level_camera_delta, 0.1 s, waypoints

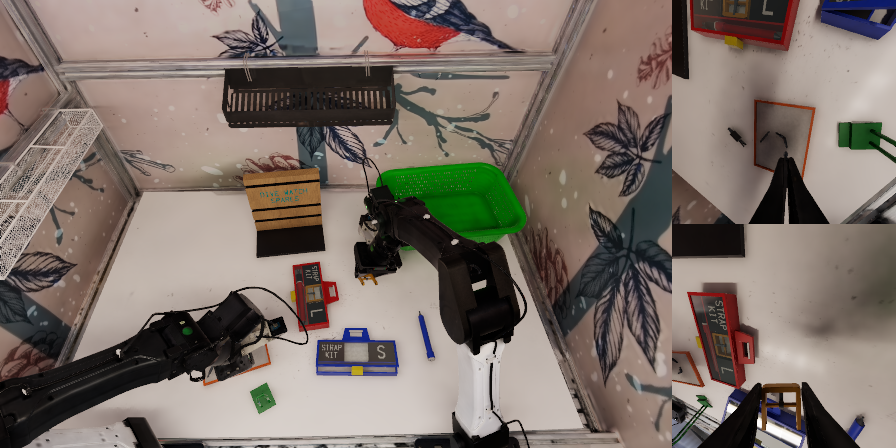R 64 796 499, -29 96 3, 94 28 20, 37. L -206 783 309, 7 93 37, 38 31 -87, 4. Camera 876, -1 77 63, 100 1 0

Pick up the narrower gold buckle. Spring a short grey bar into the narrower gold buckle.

R470490472464522510463 L532469517528528499496
